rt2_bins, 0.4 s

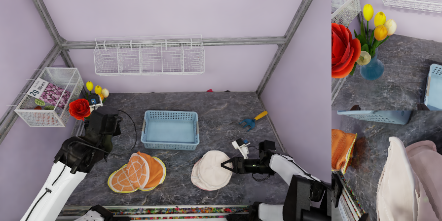R 218 -220 96, 25 81 -52, 27 -58 -77, 37. L 292 271 362, 84 26 -48, 29 -96 -2, 55. Camera -101 49 892, 63 0 -78, -2 -100 -1

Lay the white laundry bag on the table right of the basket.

0 123 126 118 110 128 122 113 119 149 156 120 118 154 102
